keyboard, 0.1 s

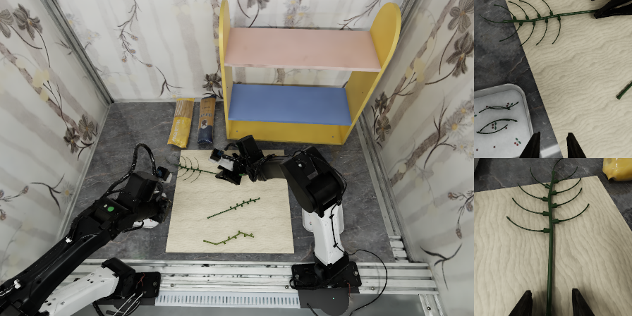R -87 871 494, -76 62 19, 22 -2 97, 33. L -248 774 330, 20 85 48, 93 -1 -38, 24. Camera 894, -2 84 54, 100 3 0

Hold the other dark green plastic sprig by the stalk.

R> f1 s1 x7
